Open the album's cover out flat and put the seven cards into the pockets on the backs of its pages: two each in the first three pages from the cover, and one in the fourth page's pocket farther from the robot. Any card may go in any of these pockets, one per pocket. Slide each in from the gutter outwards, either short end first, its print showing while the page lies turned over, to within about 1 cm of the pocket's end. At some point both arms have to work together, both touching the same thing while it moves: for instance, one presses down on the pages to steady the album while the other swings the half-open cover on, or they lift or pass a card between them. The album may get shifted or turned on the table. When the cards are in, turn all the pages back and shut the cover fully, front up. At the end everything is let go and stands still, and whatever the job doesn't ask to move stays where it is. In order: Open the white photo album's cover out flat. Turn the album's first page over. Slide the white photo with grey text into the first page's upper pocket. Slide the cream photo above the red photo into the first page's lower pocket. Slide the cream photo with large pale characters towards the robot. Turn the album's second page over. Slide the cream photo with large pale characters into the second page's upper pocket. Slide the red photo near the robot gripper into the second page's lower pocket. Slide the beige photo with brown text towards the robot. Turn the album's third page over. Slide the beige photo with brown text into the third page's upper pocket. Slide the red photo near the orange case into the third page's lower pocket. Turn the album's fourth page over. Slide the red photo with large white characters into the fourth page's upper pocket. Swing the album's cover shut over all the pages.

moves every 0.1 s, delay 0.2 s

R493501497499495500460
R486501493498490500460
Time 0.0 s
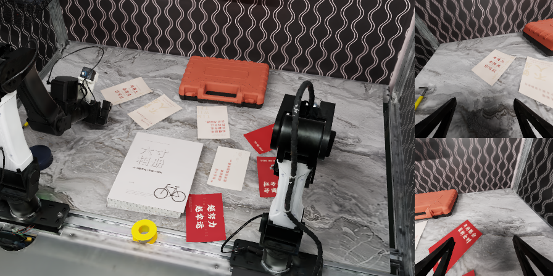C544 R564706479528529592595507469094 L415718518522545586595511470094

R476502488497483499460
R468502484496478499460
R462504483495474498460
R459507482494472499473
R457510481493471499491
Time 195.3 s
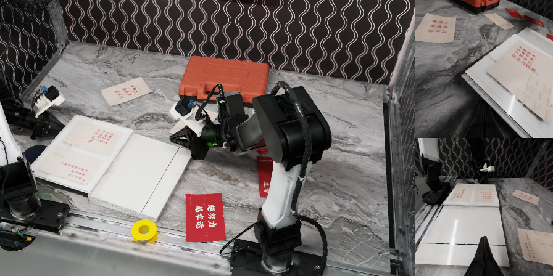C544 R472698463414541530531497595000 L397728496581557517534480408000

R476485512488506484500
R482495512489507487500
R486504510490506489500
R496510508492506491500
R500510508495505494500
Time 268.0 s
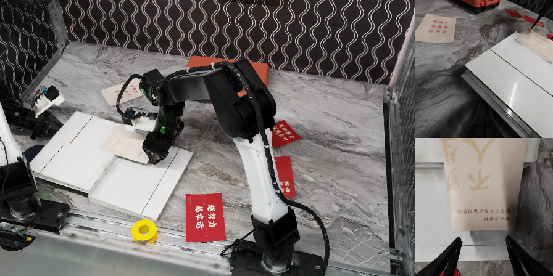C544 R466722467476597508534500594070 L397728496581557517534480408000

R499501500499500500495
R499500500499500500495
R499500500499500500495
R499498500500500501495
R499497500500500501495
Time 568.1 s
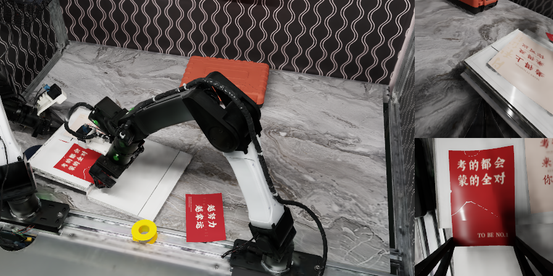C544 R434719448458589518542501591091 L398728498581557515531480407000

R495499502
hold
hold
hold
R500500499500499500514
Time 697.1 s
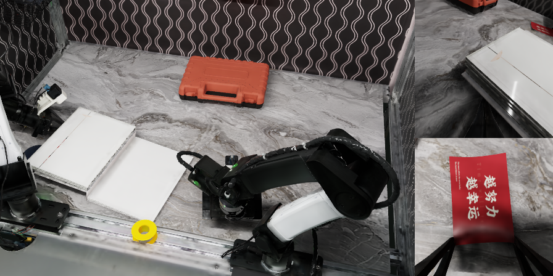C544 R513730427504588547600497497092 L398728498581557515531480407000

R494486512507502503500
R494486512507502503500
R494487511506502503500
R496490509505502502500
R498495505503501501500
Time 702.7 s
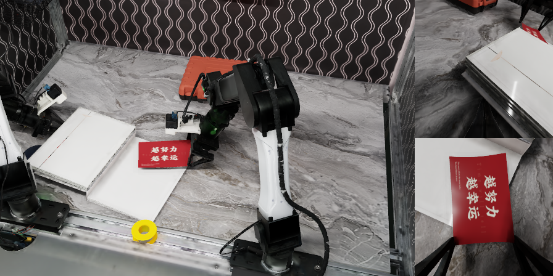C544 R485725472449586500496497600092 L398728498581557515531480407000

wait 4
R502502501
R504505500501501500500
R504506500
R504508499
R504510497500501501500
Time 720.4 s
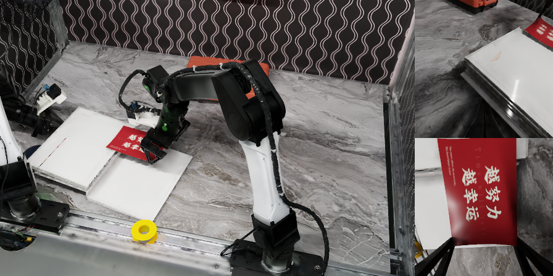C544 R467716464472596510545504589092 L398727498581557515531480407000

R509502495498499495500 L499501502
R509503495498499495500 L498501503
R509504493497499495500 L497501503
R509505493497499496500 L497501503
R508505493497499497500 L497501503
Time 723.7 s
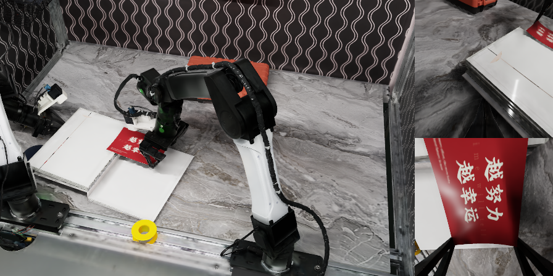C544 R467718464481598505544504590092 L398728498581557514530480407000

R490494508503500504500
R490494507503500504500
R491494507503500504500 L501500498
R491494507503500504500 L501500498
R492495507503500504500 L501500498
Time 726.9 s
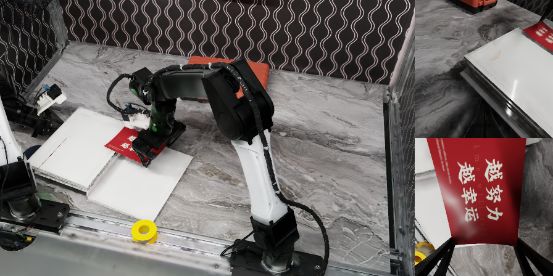C544 R466715461484599505555505583092 L398728497581557514531479407000

R512502492497500496500 L499500503
R509504493497500497500 L499500502
R506505495497500498500 L499500502
R503504496 L499500502
R501503498
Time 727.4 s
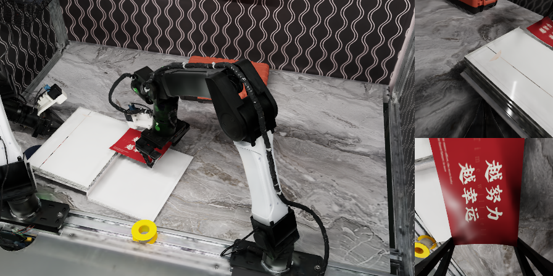C544 R469714459488599503555504583092 L398728498581557514530480407000

R501503499
R501502499
R501502499
R501502499
R501502499
R501502500
R501502500
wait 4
R500502500
R499503500
R498504501
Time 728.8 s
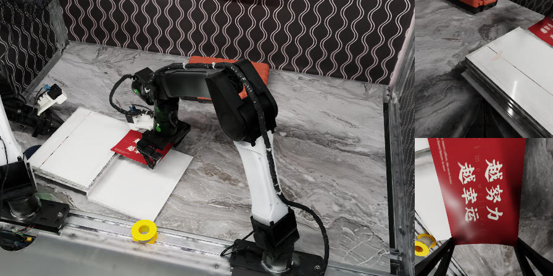C544 R469715458489599502555504583092 L398728498581557514531480407000

R498505501
R496505502
R495505502
R493505503
R492505504
R490504505
R489502507
R488500507
R488499507
R487498506
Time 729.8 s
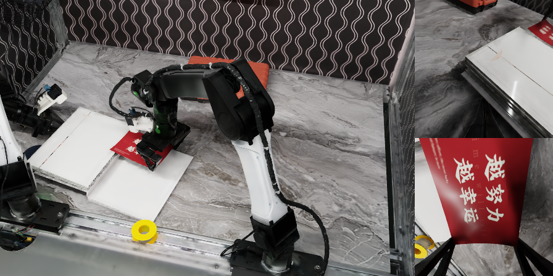C544 R469717459490599501555505583092 L398728498581557514531480407000

R486498506
R486498506
R486499505
R486499505
R486499505
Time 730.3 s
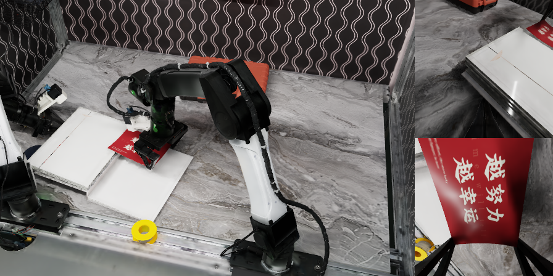C544 R467717460490599501555505583092 L398728498581557515531481407000

R487499504
R489498503
R490498502
R490498502
R490498502
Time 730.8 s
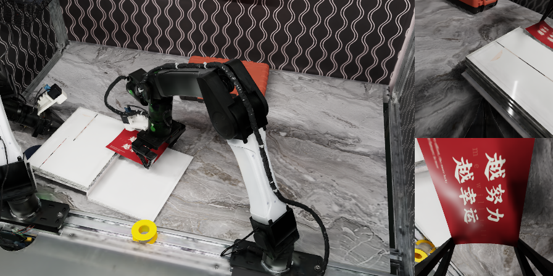C544 R466717461490599501555505583092 L398728498581557515531481407000

R490498502
R491498503
R494499503
R497499503
R497499503
R497499503
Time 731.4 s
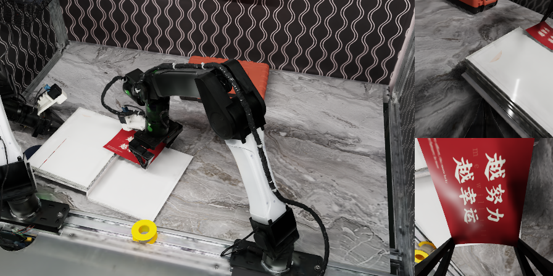C544 R464717461490599501555505583092 L398728498581557515531481407000

R498499502
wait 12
R499500502500499501500
R499500503499498501500
R499501504498497501500
R499501506498497502500
R498501506498495502500
R498501506498495502500
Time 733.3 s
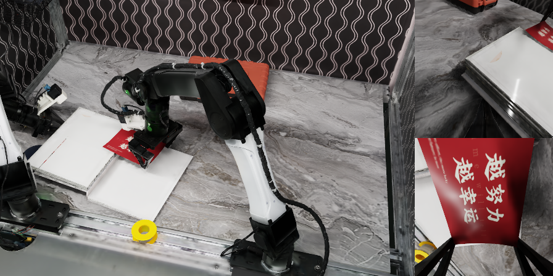C544 R464717461489599501555505583092 L398728498581557515531481407000

R498501506498494501500
R499501505498494501500
R501501504498494500500
R501501504498494500500
R501501504497494499500
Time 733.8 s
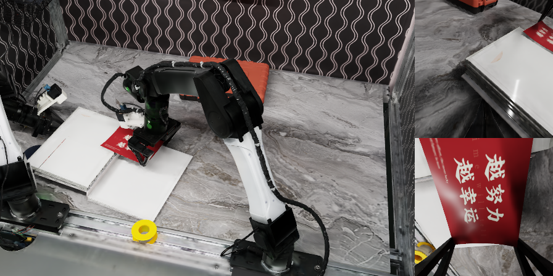C544 R462717464487599500551506586092 L398728498581557515531481407000

R501501504497494499500
R502501504497494499500
R503502503497495499500
R503502501497496499500
R504502499497497499500
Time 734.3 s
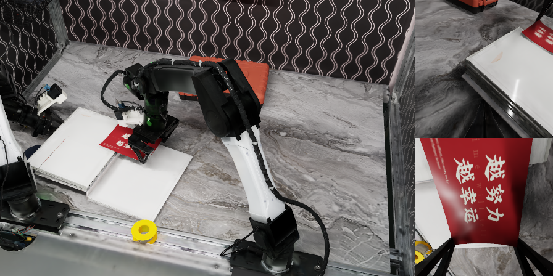C544 R462717466487599500547507588092 L398728498581557515531481407000

R504502498497498499500
R504502497497498499500
R504502497497498499500
R504502497
R503502496
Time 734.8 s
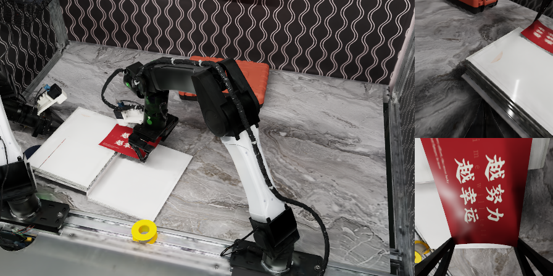C544 R461717467486599499545507589092 L398728498581557515531481407000

R503501496
R503501496
R502501496
R502501497
R502501498
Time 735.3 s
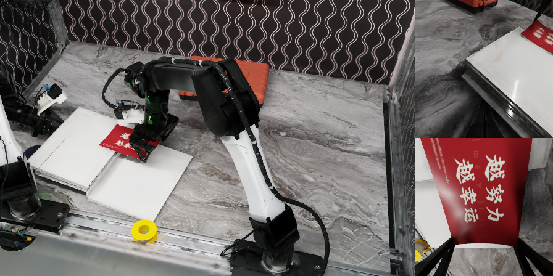C544 R462717467486599498544508589092 L398728498581557515531481407000

R502501498
R502501499
R501501499
R501501499
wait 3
R498502501
R496503502501500501500
R493503503
R491502505502500503500
R489502506502501504500
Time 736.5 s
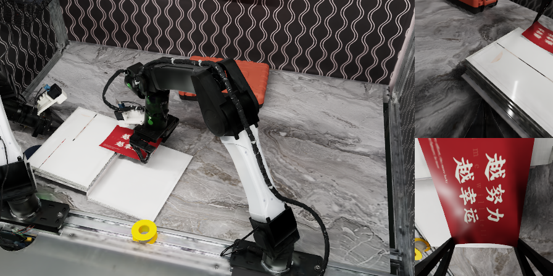C544 R462718466487599497544509589092 L398728498581557515531481407000

R487501508503501504500
R488500508503501504500
R486499508503501504500
R484498509503501504500
R485497508503500504500
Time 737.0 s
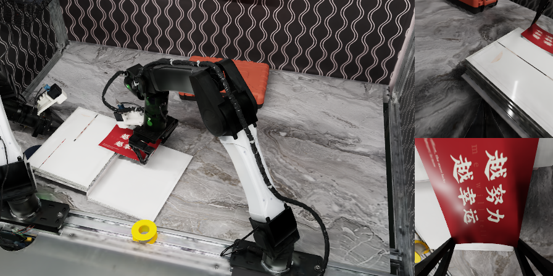C544 R461719467487599496544509589092 L398728498581557515531481407000

R484497507503500504500
R484496506503500504500
R484496506503500504500
R484496506503500504500
R484496506503500504500
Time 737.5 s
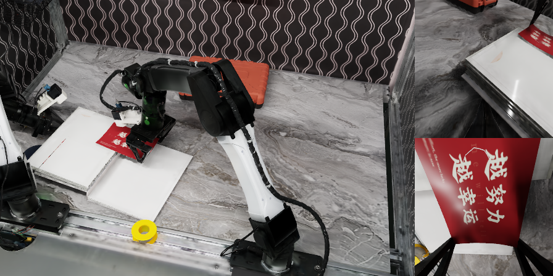C544 R459719469486599497545509589092 L398728498581557515531481407000

R485496505503500504500
R483496506503500504500
R482497506503500504500
R483497506503500504500
R483497506503500504500
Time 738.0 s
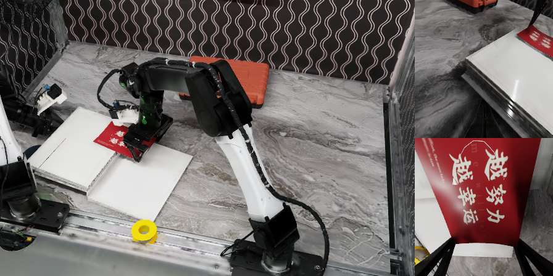C544 R457719470485599497545509589092 L398728498581557515531481407000

R483497506503500504500
R483497506503500504500
R486497505503500503500
R488497504503500503500
R489497504503500503500
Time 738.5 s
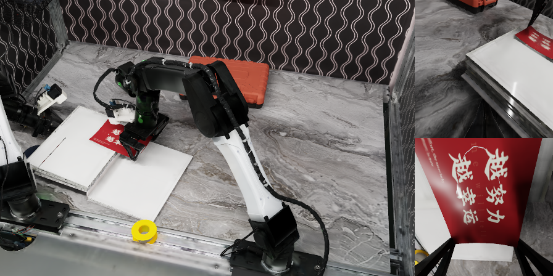C544 R454720470484599498545509589092 L398728498581557515531481407000

R490497503503500503500
R490497504503500503500
R491497503503499503500
R493497504502499502500
R496497504
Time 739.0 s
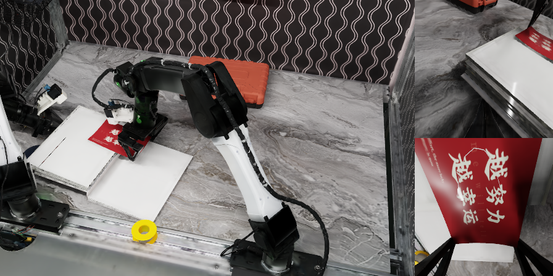C544 R453719470483599498545509589092 L398728498581557515531481407000

R498498503
hold
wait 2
R499498501
R498497501499500499500
R496496502
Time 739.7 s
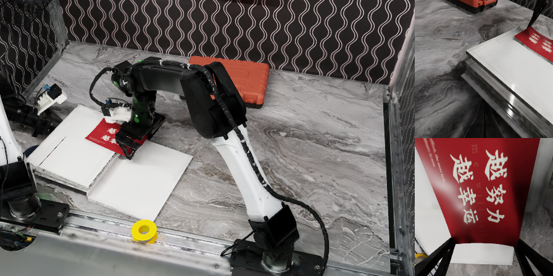C544 R452719471482598499544509589092 L398728498581557515531481407000

R495497501498500497500
R495498500498500497500
R495499500498500497500
R496500499498500496500
R496500499498500496500
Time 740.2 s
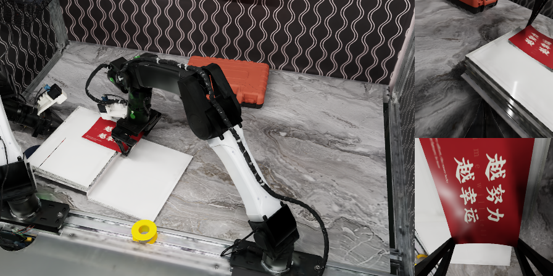C544 R448718473482598499544509590092 L398728498581557515531480407000

R496501499498501496500
R495501499498501497500
R495501499498501497500
R495501499498500496500
R497501498499501497500
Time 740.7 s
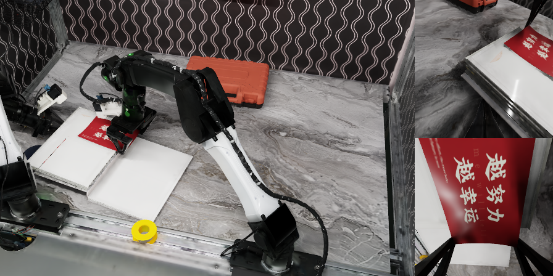C544 R445718475484599498544509589092 L398728498581557514531480407000

R500501497499501497500
R504501496499501497500
R505501497499501497500
R505501497499501497500
R505501497499501497500
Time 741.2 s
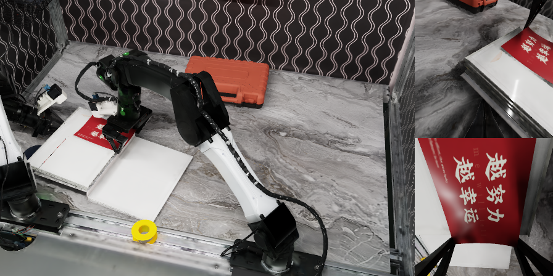C544 R443717475485599498544509589092 L398728498581557514531480407000

R505501497
R504501497
R503501497
R503501498
R502501498
hold
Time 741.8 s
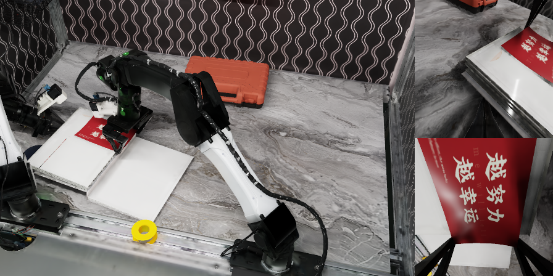C544 R444717475486599497545509589092 L398728498581557514531480407000

hold
hold
hold
hold
R497500502
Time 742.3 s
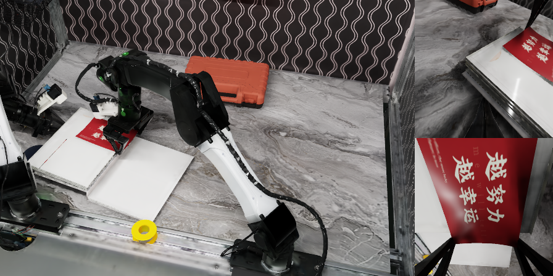C544 R445717474487599497545509589092 L398728498581557514531480407000

R496500502
R494500503
R494501503
R494501503
R494500503
R496500502
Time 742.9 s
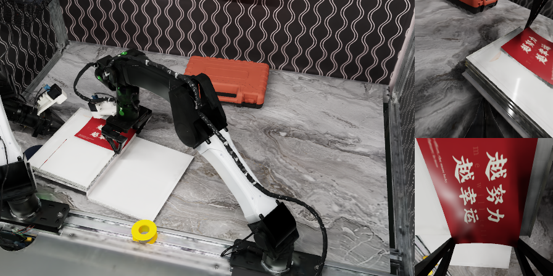C544 R443718475487599497545509589092 L398728498581557514531480407000

R498500501
hold
hold
R499500500500500501514
hold
hold
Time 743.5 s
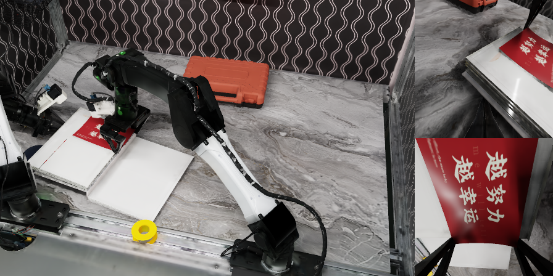C544 R442718475487599497545508589092 L398728498581557514531480407000

hold
hold
hold
hold
hold
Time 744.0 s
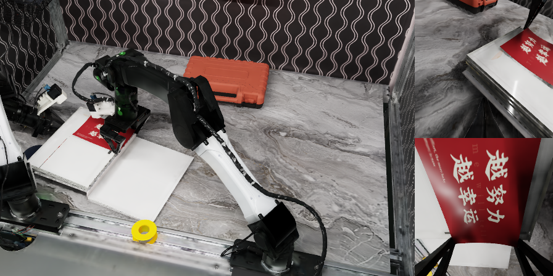C544 R442718475487599497545509589093 L398728498581557515531480407000

R499495500
R499491500
R500487500
R499484500
R499487500
R499492500
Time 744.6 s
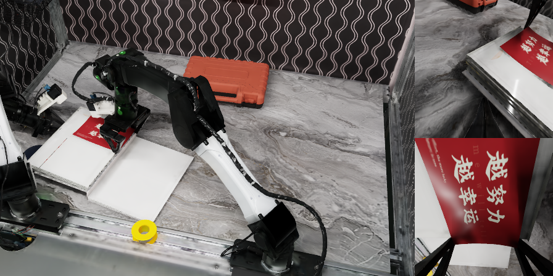C544 R442716475487599497545508589093 L398728498581557515531480407000

R502500498
R502503497
R502503498
R501503498
R501503499
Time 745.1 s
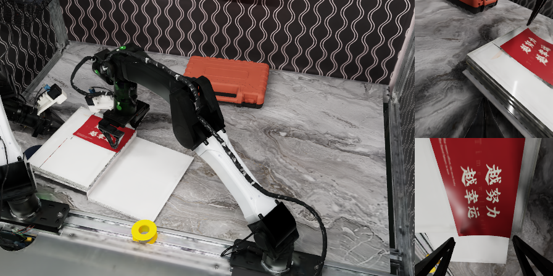C544 R442713476486599498545508589093 L398728498581557515531480407000

R500502500
hold
hold
hold
hold
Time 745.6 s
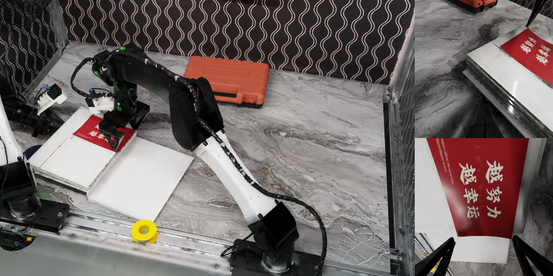C544 R442714476487599497545508589093 L398728498581557515531480407000

R499499496502506500495
R497500492503512499495
R498498492503512500495
R495493492505513501495
R495493493506513501495
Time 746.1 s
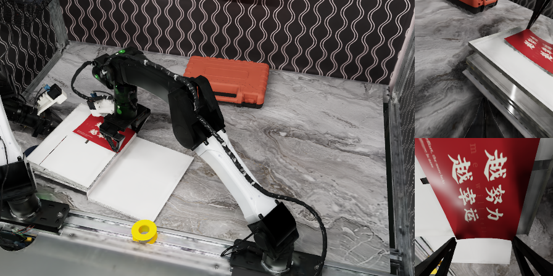C544 R443716474489599498550508586088 L398728498581557515531480407000

R495493493506514501495
R495493493506514501495
R495493494506514501495
R495493495506513502495
R496490499506510502495
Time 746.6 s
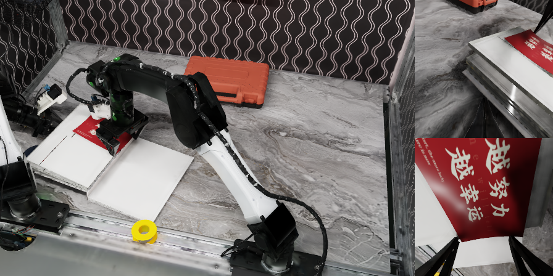C544 R441718469490600502562505578079 L398728498581557515531480407000

R497490502506506502495
R498490504505504502495
R500490504505503501495
R500490505505502501495
R501491505505502501495
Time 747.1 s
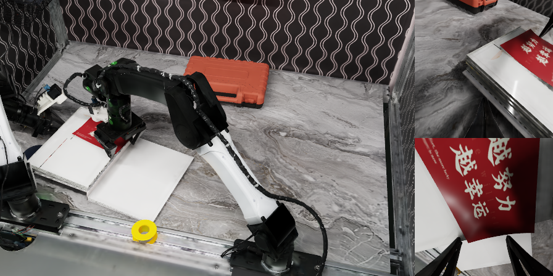C544 R440718468490599503567505574070 L398728498581557515531480407000

R501491505505501501495
R501491504504501501495
R499492503503500501495
R499494501501500501495
R499497499500500500495
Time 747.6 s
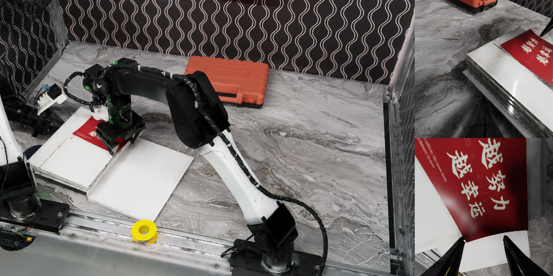C544 R441716469490599508569501573061 L398728498581557515531480407000

R499499499
R499499499
R498498500
R499498500
hold
hold
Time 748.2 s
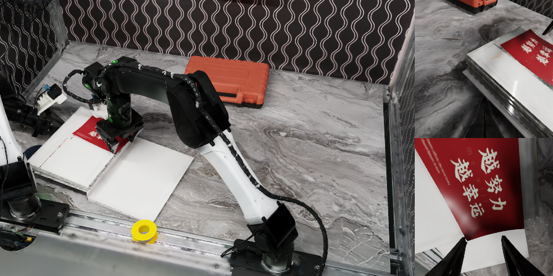C544 R440715470489599509569501572057 L398728498581557515531480407000

R501502499
hold
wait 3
R499502499500500500507
R498504497500500500507
R498507497
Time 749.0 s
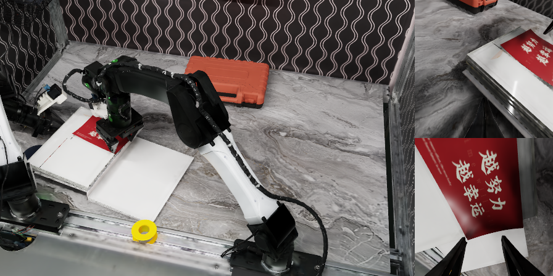C544 R441715469489599509569501572059 L398728498581557515531480407000

R498508497
R500509498
R501510499
R502511500
R502512499
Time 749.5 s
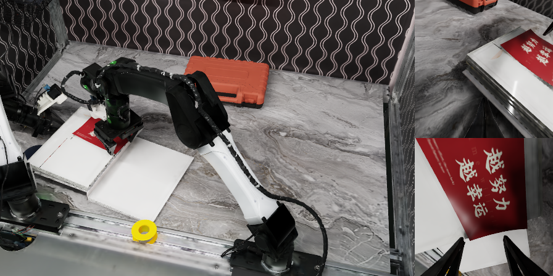C544 R440716468489599508569501573063 L398728498581557515531480407000

R502511499
R502510500
R501510500
R501510500
R502510500
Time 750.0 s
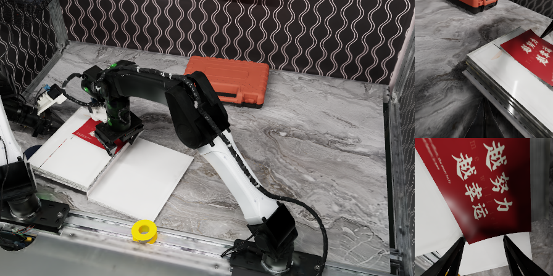C544 R440717468489599508569501573063 L398728498581557515531480407000

R503510499
R503510499
R503510499
R503510499
R503509499
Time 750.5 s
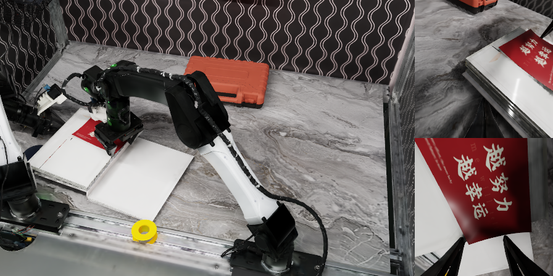C544 R440717468488599509569502573063 L398728498581557515531480407000

R503509499
R503508499
R503508499
R503507499
R500500500500500500500
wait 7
R499500501500498500500
R498500502499495500500
R497500502499493500500
R496499503499491500500
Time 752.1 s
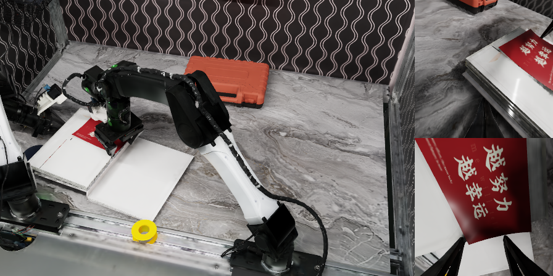C544 R440717468488599509568502573063 L398728498581557515531480407000

R495502504499491500500
R496506503498490500500
R497508502498490500500
R497509502498490500500
R496509502498490500500
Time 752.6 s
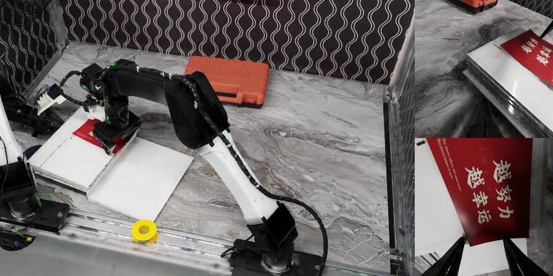C544 R438717469486599510561501579063 L398728498581557515531480407000

R495509503497490500500
R495509503497489500500
R495510503497489500500
R497510502497489500500
R496510502496490500500
